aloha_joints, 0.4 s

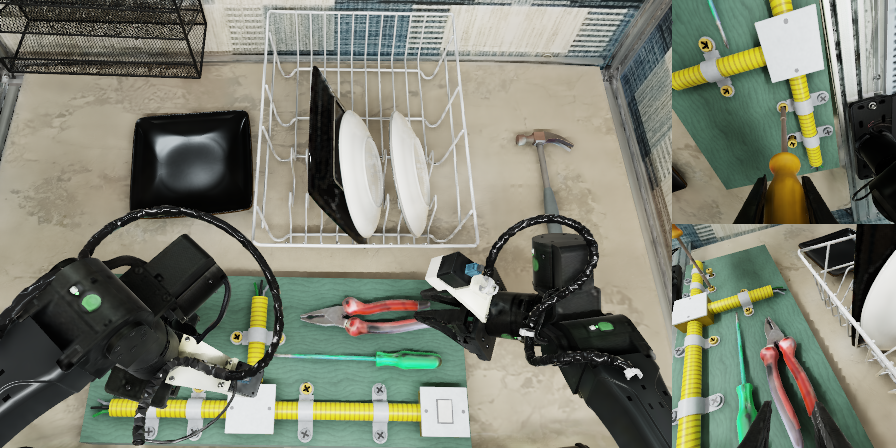R joints 7 61 34 -28 -50 -43, 229 -152 144, 28 80 -54, 92 -38 -9, 30. L joints -44 74 73 -87 0 63, 147 166 188, 0 -1 -100, -96 28 0, 24. Camera 14 -6 881, 42 -3 -91, -3 -100 2
[-0.768, 1.296, 1.268, -1.525, 0.000, 1.092, 0.25, 0.114, 1.062, 0.595, -0.488, -0.866, -0.743, 0.32]

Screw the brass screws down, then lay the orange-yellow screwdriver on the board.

[-0.773, 1.192, 1.277, -1.535, -0.002, 1.049, 0.00, 0.114, 1.062, 0.595, -0.488, -0.866, -0.743, 0.32]
